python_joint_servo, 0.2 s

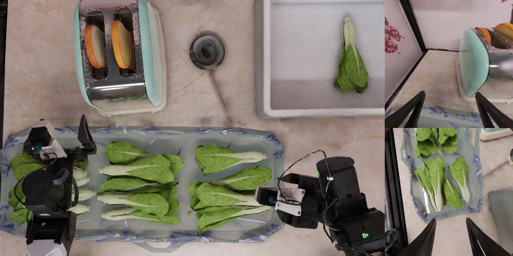R joints 15 81 66 -62 -26 -61, 255 -160 156, 9 47 -88, 98 -19 0, 56. L joints 2 82 32 28 -3 -3, 410 328 145, 93 9 -36, 10 -99 2, 94. Camera 366 10 953, 4 3 -100, 0 -100 -3
right.servo_j([0.263, 1.418, 1.150, -1.076, -0.446, -1.069])
right.gripper.move(0.056)
left.servo_j([0.029, 1.430, 0.555, 0.495, -0.046, -0.052])
left.gripper.move(0.094)

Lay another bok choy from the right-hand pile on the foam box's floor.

right.servo_j([0.347, 1.360, 1.063, -1.077, -0.476, -1.122])
